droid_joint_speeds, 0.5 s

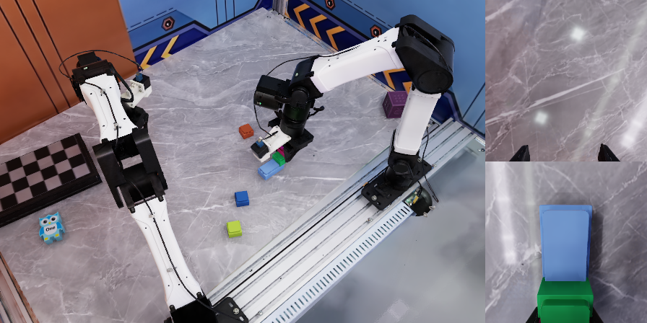R joints 34 96 56 -47 -9 -56, 230 -125 42, -1 16 -99, 100 -1 -1, 31. L joints -13 144 139 -75 17 51, 503 145 93, 12 -30 -94, -91 -42 2, 52. Camera -190 347 892, 45 -36 -82, -63 -78 0

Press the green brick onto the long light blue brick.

[0.00, 0.01, 0.03, -0.02, 0.00, -0.01, 0.78, 0.00, 0.00, -0.01, 0.01, 0.00, 0.00, 0.44]
